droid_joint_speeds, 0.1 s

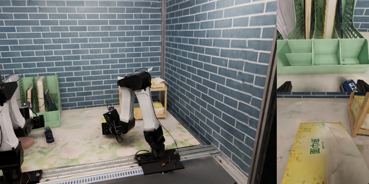R joints 48 105 20 57 41 19, 314 -123 36, 93 6 -36, 6 -100 0, 76. L joints -1 87 13 62 -5 -2, 367 314 105, 97 7 -22, 7 -100 1, 93. Camera -765 -41 581, 93 -21 -30, -23 -97 -1

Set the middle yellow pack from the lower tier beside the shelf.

[-0.01, -0.01, -0.01, 0.02, -0.02, 0.02, 0.42, 0.00, 0.00, 0.00, 0.00, 0.00, 0.00, 0.00]
